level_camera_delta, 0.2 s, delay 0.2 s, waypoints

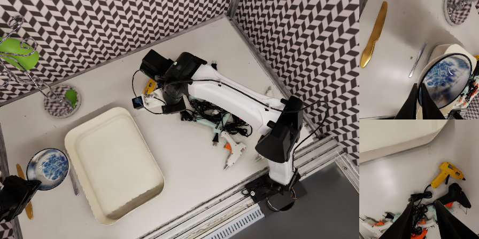R -42 612 253, -21 97 7, -27 -12 95, 41. L -424 606 -6, 6 93 36, 54 -34 77, 6. Camera 750, 0 95 31, 100 0 0

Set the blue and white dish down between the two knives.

R494528525495524497501 L444521477498486500494
